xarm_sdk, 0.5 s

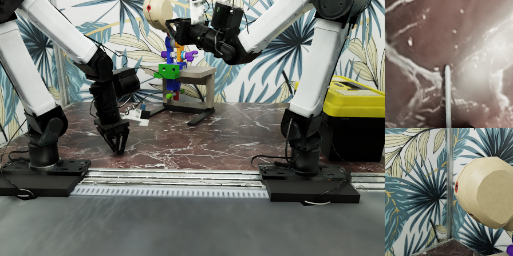R 282 21 350, 61 74 28, 77 -64 1, 31. L 140 170 14, 8 -13 -99, -79 -62 1, 29. Camera -658 -73 354, 95 4 -32, 4 -100 0
right.set_servo_cartesian([282.5, 20.6, 350.2, 1.8, -73.6, -131.3])
right.set_gripper_position(275)
left.set_servo_cartesian([140.4, 170.0, 14.0, 179.2, -8.6, -51.8])
left.set_gripper_position(256)

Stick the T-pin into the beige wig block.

right.set_servo_cartesian([282.5, 20.6, 350.2, 1.6, -73.7, -131.0])
right.set_gripper_position(268)
left.set_servo_cartesian([190.3, 186.7, 48.2, 179.7, -8.4, -43.8])
left.set_gripper_position(0)
